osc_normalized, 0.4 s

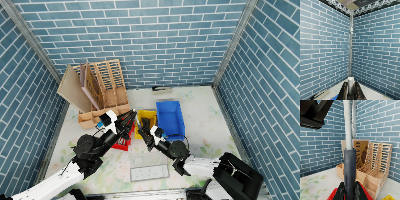R 259 -2 255, 57 79 23, 81 -59 0, 13. L 258 20 404, 61 -72 33, -77 -64 4, 8. Camera -61 -36 888, 62 -2 -79, -6 -100 -2

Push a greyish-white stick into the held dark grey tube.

[0.000, 0.000, 0.000, 0.000, 0.000, 0.000, 1.00, 0.013, -0.019, -0.108, 0.036, 0.031, 0.027, 0.91]
